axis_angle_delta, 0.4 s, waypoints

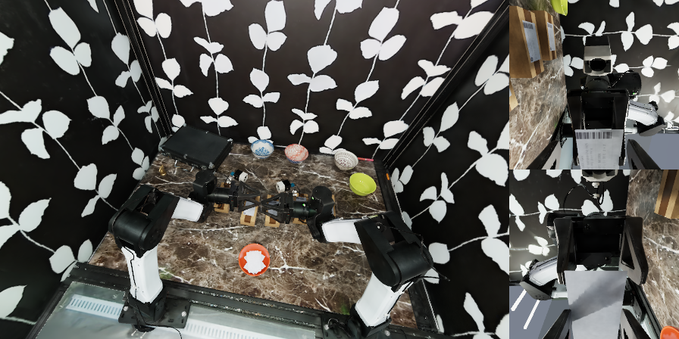R 300 -6 172, -1 100 -1, -4 -1 -100, 40. L 334 25 166, -1 -100 0, 2 0 100, 60. Camera -61 19 797, 64 2 -77, 7 -100 3

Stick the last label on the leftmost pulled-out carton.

right position: 0.1 0.0 0.0; rotation: 0.24 -0.97 0.07 0.7; gripper: 2.8
left position: 0.5 -0.9 0.3; rotation: 0.06 0.18 0.98 0.9; gripper: 5.9
